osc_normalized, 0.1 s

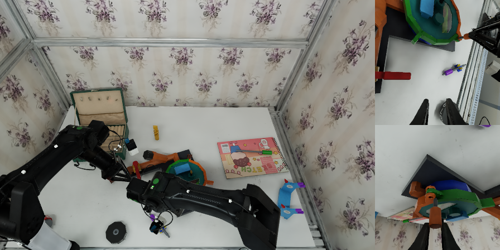R 191 -42 124, 43 -23 -87, 54 84 4, 15. L 252 138 152, -16 -64 -75, -79 -37 48, 21. Camera -113 -62 867, 65 -1 -76, 0 -100 2

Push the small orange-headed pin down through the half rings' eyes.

[0.000, 0.000, 0.000, -0.002, -0.008, -0.005, 1.00, 0.000, 0.000, 0.000, 0.000, 0.000, 0.000, 0.52]
